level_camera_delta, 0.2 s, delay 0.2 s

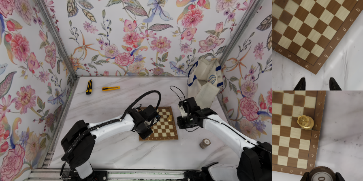R 270 783 393, -7 94 33, 99 1 17, 38. L 52 786 341, 24 96 16, 58 -1 -81, 35. Camera 888, 0 77 64, 100 0 0

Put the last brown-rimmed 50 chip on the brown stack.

R559489455496526499489 L555497539503500494501
